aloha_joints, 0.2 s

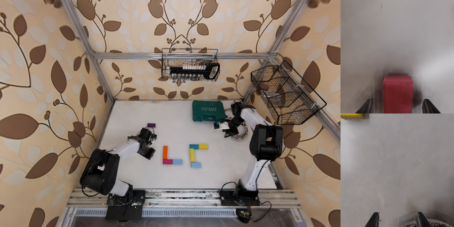R joints -4 113 88 -66 -11 -94, 369 -299 72, 0 20 -98, 100 -1 0, 40. L joints -19 85 41 -33 2 11, 250 214 21, 19 -10 -98, -50 -87 -1, 55. Camera -127 59 889, 63 1 -77, 1 -100 -1
[-0.334, 1.479, 0.711, -0.583, 0.033, 0.186, 0.60, -0.076, 1.971, 1.540, -1.154, -0.200, -1.639, 0.43]

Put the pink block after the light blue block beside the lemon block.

[-0.335, 1.501, 0.714, -0.578, 0.031, 0.185, 0.58, -0.076, 1.971, 1.540, -1.154, -0.200, -1.639, 0.43]
